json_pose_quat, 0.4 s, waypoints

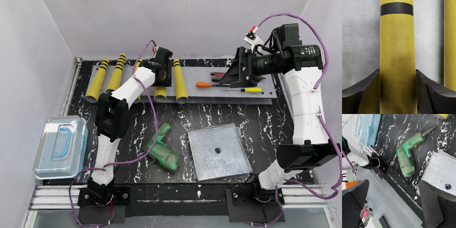R 293 -153 367, 30 78 -55, 36 -63 -69, 72. L 496 86 106, 60 -2 -80, -3 -100 0, 48. Camera -174 33 940, 51 1 -86, 0 -100 -1
{"right": {"position": [0.293, -0.153, 0.367], "rotation": [0.421, -0.874, -0.099, -0.222], "gripper": 0.072}, "left": {"position": [0.496, 0.086, 0.106], "rotation": [0.005, 0.948, -0.013, 0.317], "gripper": 0.048}}

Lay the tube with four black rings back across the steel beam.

{"right": {"rotation": [0.421, -0.874, -0.098, -0.221], "gripper": 0.073}, "left": {"position": [0.496, 0.088, 0.097], "rotation": [0.002, 0.948, -0.014, 0.318], "gripper": 0.003}}
